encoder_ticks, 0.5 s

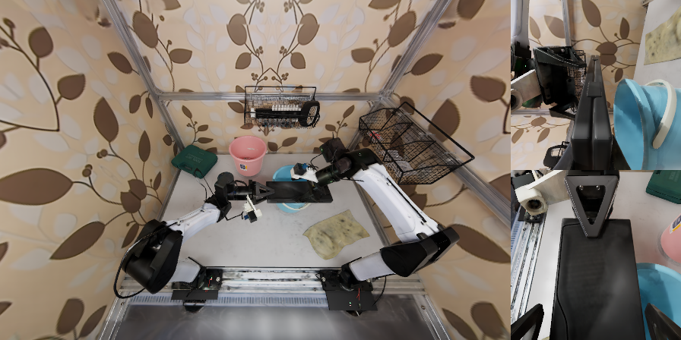R joints 19 91 98 -78 -42 -63, 269 -94 284, 0 71 -70, 100 1 1, 93. L joints -27 84 43 36 62 92, 264 6 260, 2 -100 -3, -2 3 -100, 23. Camera -55 64 798, 63 1 -78, 1 -100 0
2269,3086,3165,1159,1569,1327,93,1740,3006,2538,2461,2749,3100,23

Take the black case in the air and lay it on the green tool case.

2155,2989,3171,1117,1521,1233,46,1830,2913,2458,2523,2756,3043,0
